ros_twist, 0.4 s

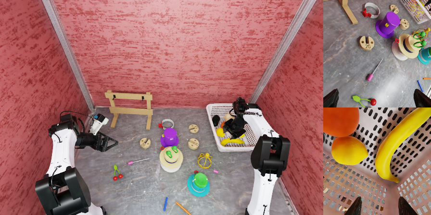R 444 -323 107, 9 7 -99, -81 -58 -11, 42. L 323 311 224, 39 -66 -64, -55 -73 40, 91. Camera -97 72 888, 69 0 -72, 1 -100 2

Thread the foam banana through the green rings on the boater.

right_twist: {linear: {x: 0.003, y: -0.002, z: -0.010}, angular: {x: -0.01, y: 0.01, z: -0.03}}
right_gripper: {position: 0.042}
left_twist: {linear: {x: 0.003, y: -0.001, z: 0.003}, angular: {x: 0.00, y: -0.02, z: -0.01}}
left_gripper: {position: 0.091}
